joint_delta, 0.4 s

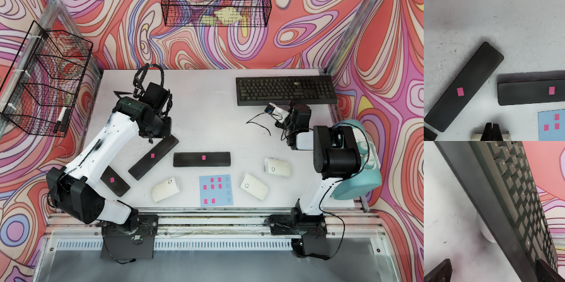R joints -1 107 42 38 -1 -65, 467 -313 65, 89 -1 -46, 42 -43 80, 75. L joints -26 84 79 -68 -5 -22, 285 182 193, 29 -5 -96, -4 -100 4, 0. Camera -142 -2 945, 46 1 -89, 0 -100 -1

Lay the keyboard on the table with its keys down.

R516579427796505337499 L592456516475511614500
